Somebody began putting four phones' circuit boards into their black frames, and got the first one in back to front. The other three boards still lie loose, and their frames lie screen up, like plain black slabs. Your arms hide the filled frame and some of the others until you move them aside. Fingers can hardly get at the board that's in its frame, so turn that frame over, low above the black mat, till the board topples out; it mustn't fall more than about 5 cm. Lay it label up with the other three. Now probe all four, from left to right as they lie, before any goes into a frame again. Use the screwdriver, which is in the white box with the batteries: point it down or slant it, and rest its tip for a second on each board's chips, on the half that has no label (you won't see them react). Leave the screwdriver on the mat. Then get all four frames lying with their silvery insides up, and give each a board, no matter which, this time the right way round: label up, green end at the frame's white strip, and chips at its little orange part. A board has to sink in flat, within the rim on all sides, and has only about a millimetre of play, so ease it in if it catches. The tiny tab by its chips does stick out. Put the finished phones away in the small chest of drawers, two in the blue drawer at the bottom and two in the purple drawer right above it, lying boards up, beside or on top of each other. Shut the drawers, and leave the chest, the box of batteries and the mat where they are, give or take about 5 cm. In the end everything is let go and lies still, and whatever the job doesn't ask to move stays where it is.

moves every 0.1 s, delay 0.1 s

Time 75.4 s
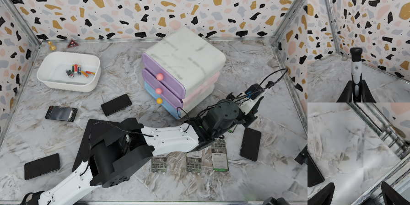C560 R612650281518597517568500427073 L584632336581501559559501419014

L505496527503493494490
L498502517503496495490
L496505513503497495490
L494501511503498495490
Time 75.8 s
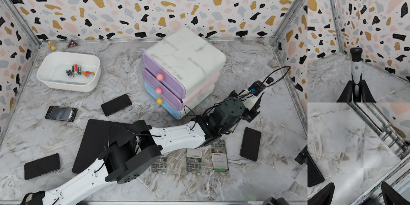C560 R612650281518597517568500427073 L587640339579502562562502421014

L494493511503498495490
L493483511504498494490
L493478511504498494490
L493477511504498493490
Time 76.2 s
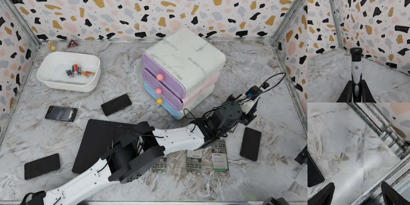C560 R612650281518597517568500427073 L587644340579503562562502421014

L493478511504498494490
L494478511504498494490
L494479511503498494490
L494481510503498495490
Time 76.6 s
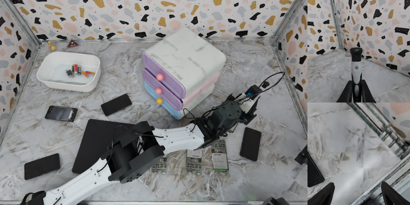C560 R612650281518597517568500427073 L586642341578501562562501422014

L496484506502499496490
L499487502502499497490
L501489498
L501491497
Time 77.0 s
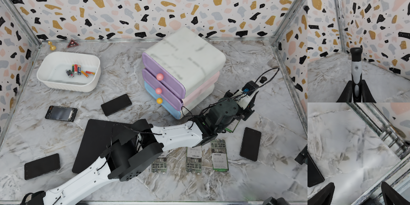C560 R612650281518597517568500427073 L585640343577498563563501423014

L502493497
L502493497
L501493498
L501494499
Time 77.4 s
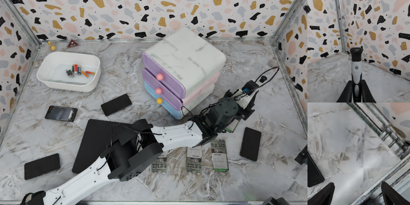C560 R612650281518597517568500427073 L585640343577497564564500423014

L501495499
L501495499
L500496500
L500497500
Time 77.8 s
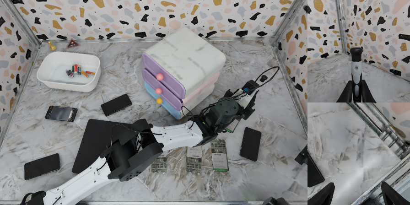C560 R612650281518597517568500427073 L585639343577497564564500423014

L500497500
L500498500
L500498500
L500497500
L500498500
L500497499
L500498500
hold
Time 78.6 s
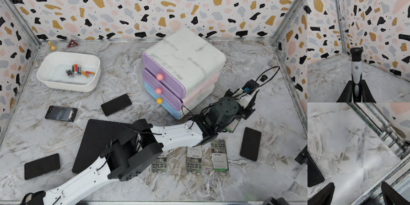C560 R612650281518597517568500427073 L585638343577497564564501423014

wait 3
L501503498
L501504497
L501509497
L501513496500501499490
L501518496
L501523495
L501531495
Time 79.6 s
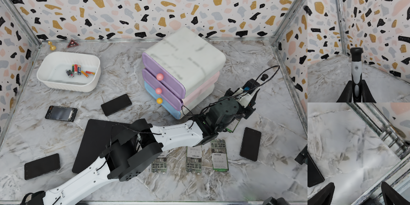C560 R612650281518597517568500427073 L585637343577495564564500423014

L501539495
L502545495
L502551496498501504490
L502552496498500505490
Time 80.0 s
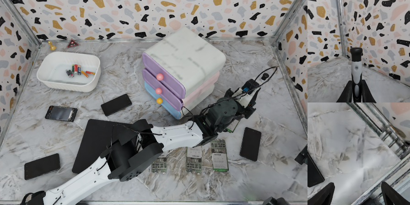C560 R612650281518597517568500427073 L585638343577492564564500423014

L502546496498500504490
L501538497498500503490
L501532497
L501530498
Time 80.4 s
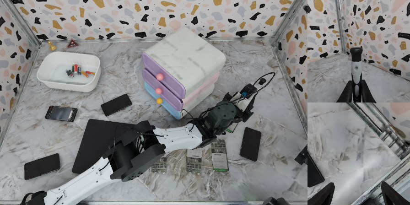C560 R612650281518597517568500427073 L585642343577495564564500423014

L500530498
L500530498
L500530498498500503490
L500522498
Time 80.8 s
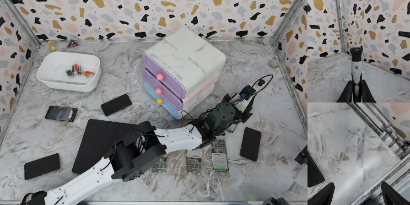C560 R612650281518597517568500427073 L585647343577496564564500423014

L500510498
L500507499
L500507499
L500507499
L500507499
L500506499
L500506499
L500506499
L501505499
L500503499499501503490
L500499499499501503490
L500490499499501503490
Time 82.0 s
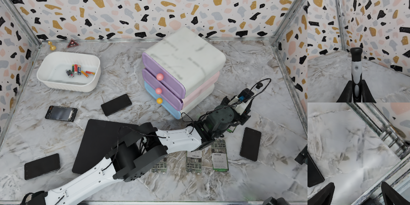C560 R612650281518597517568500427073 L585648342577495564564500423014

L500481499499500503490
L500468499499500503490
L499454500
L497443499499499501490
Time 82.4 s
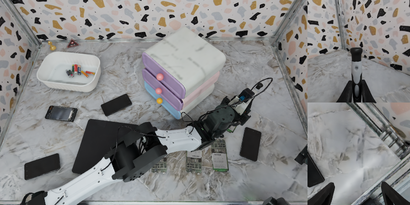C560 R612650281518597517568500427073 L585648342577498564564501423014

L494432498500498499490
L483428489499496496490
L473430481498493495490
L458448468494490498490
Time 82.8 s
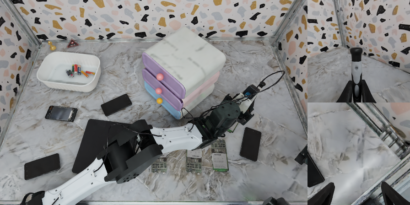C560 R612650281518597517568500427073 L581642338576508565565502424014

L449461458491488499490
L439475453488487502490
L435482454486486504490
L429486459485485505490
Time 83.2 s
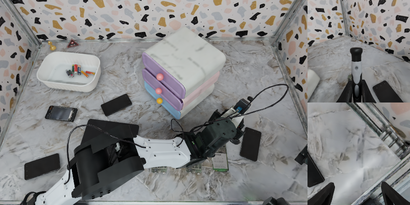C560 R612650281518597517568500427073 L564644319568526568571501429014

L425489463484484506490
L421493466484484506490
L419497468483484507490
L416500472483484508490
